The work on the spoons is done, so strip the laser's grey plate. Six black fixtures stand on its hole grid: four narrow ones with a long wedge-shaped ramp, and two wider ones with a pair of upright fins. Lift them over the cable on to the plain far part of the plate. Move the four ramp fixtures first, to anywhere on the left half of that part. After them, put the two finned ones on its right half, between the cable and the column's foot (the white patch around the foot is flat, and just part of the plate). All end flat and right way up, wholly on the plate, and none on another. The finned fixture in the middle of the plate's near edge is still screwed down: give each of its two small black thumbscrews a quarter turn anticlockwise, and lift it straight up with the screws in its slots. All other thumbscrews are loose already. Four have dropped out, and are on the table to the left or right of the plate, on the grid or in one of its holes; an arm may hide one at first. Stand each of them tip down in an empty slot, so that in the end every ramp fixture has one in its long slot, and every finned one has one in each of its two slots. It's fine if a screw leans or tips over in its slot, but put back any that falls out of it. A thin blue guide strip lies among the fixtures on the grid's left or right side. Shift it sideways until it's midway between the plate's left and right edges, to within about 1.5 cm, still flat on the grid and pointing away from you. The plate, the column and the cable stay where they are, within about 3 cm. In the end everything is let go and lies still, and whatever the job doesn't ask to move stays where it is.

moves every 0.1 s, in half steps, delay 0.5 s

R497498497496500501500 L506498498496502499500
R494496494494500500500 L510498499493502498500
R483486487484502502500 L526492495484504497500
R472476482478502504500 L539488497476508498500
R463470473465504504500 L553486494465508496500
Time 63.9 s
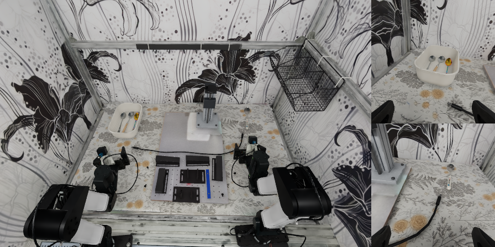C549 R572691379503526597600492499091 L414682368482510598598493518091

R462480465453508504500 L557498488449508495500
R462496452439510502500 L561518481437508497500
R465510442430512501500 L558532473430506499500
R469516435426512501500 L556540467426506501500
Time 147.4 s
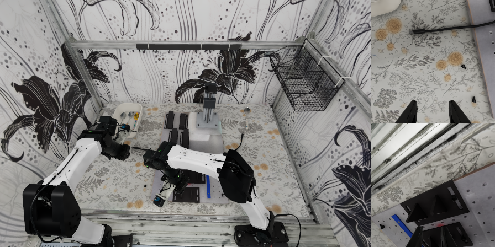C549 R492696323516597484424523560019 L429684362511594533595500467038

R509474507508564506500
R511474507508564504500
R508474510508566504500
R510478509508566504500
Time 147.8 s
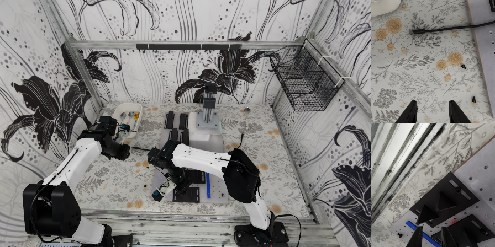C549 R495695322514597482444523580019 L429684362511594533595500467038

R510478509508566504500
R510476509508564504500
R506476511508564506500
R508476512508564506500
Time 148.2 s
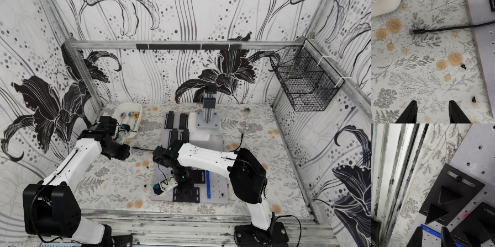C549 R497695322510597480469522592019 L429684362511594533595500467038

R508478512508566506500
R507476513508566506500
R507478513508566504500
R505478513508564504500
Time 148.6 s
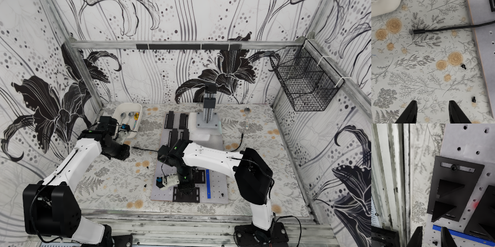C549 R500695322506597478497522598019 L429684362511594533595500467038

R507480513508564504500
R507480514508564506500
R507478514508566506500
R506478517508566506500
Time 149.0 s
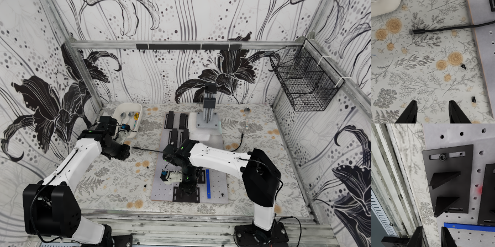C549 R502695321501598478525521595019 L429684362511594533595500467038

R506478517508566506500
R506480517508566506500
R508480516508566506500
R506480517508566506500
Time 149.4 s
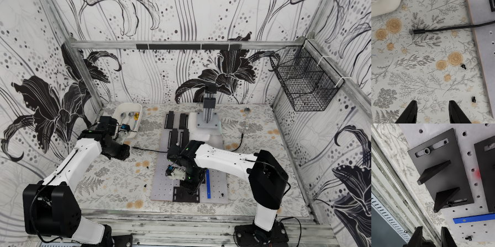C549 R505695321497598479551520584019 L429684362511594533595500467038

R506480517508566506500
R506480517508566506500
R507480519510566503500
R507480521510566503500
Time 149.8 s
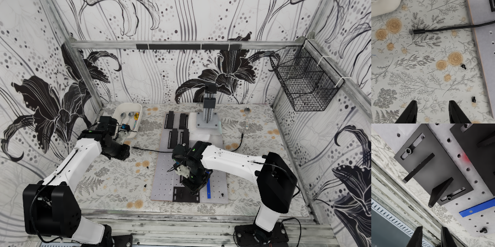C549 R507695321492598481573519566019 L429684362511594533595500467038

R507486521510564505500
R510492522510562505500
R506506523512554504500
R501516527512546504500
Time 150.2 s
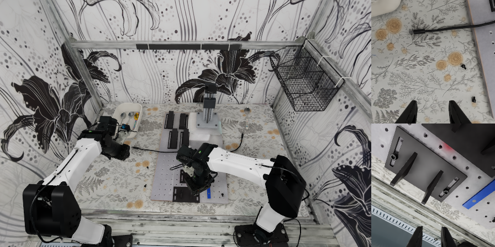C549 R509694320488598484588518543019 L429684362511594533595500467038

R495528529514532504500
R492530531515522505500
R488526532515516505500
R488518532515512505500
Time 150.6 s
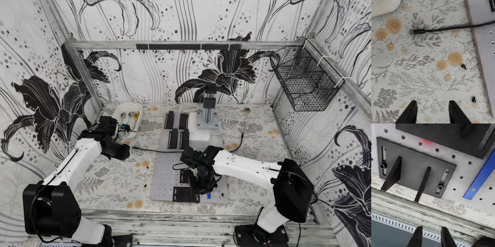C549 R512696319486598486597517519019 L429684362511594533595500467038

R487516530514510504500
R489514529513508502500
R492514526513508502500
R492514526513508502500
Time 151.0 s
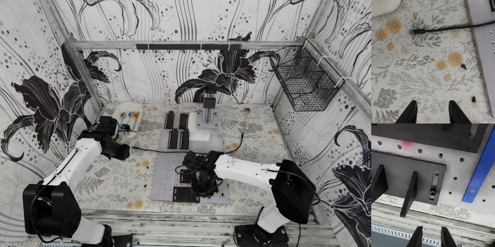C549 R512702319484598487598517509019 L429684362511594533595500467038

R494512525513508500500
R494510525513508500500
R494510525513508500500
R496506525513506500500
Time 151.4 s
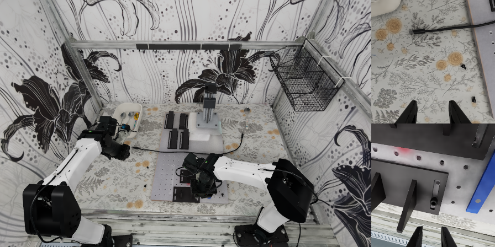C549 R511705320483598488598518508019 L429684362511594533595500467038

R496500525513506500500
R496496525511506500500
R497496522511506500500
R497496522511506500500
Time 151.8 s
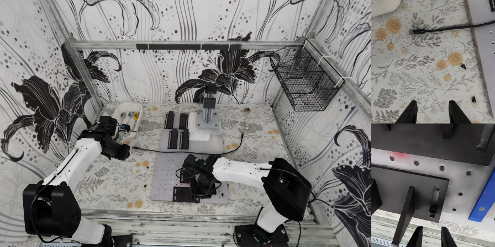C549 R511708320483598489598518507019 L429684362511594533595500467038

R497496522511506500500
R498496520510506499500
R498496513508504499500
R499496509
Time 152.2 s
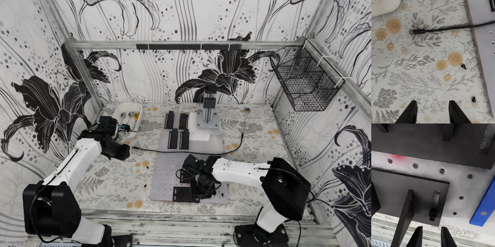C549 R511709321482598489598518507019 L429684362511594533595500467038

R498496507
R499496503
R498494501
R497494499
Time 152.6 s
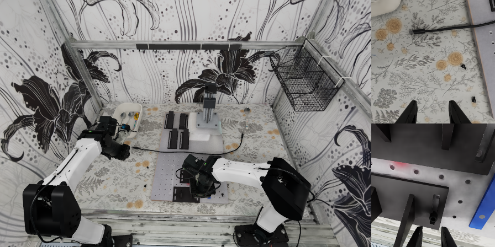C549 R511709322483598493598517506019 L429684362511594533595500467038

R498496501
R498496501
R498496501
R497496499
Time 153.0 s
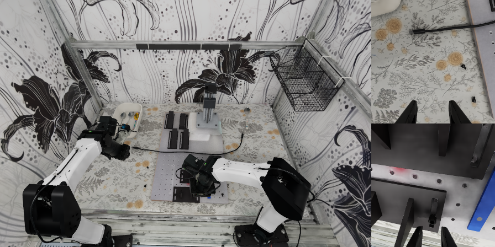C549 R511709323483598494598517505019 L429684362511594533595500467038

R497496499
R498496501
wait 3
R498502501
R498506501
R497512503
R497518503
R499522503
R502526499
R507530495
R510530492496500495500
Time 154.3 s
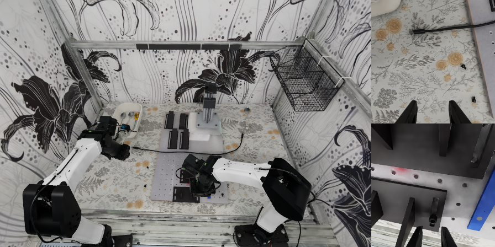C549 R510708323482598495598518505019 L429684362511594533595500467038

R510528492496500495500
R508524493496500495493
R509522495496502495493
R510522492496502495489
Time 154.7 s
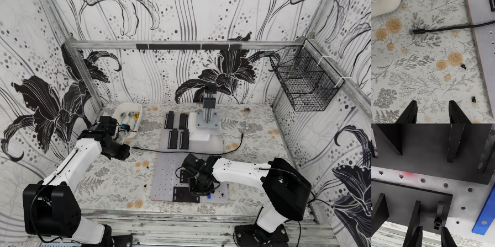C549 R509709324480598496598520506019 L429684362511594533595500467038

R510522492496500495491
R508520493496500495494
R506512498
R503510497
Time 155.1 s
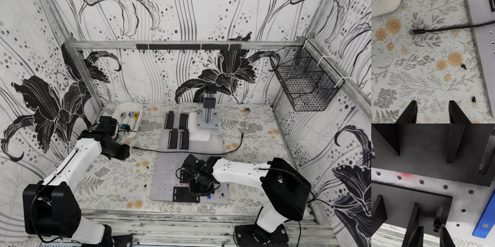C549 R509709324480598497598520506013 L429684362511594533595500467038

R503510497
R503510497
R503510497506458498500
R503508497515416499500
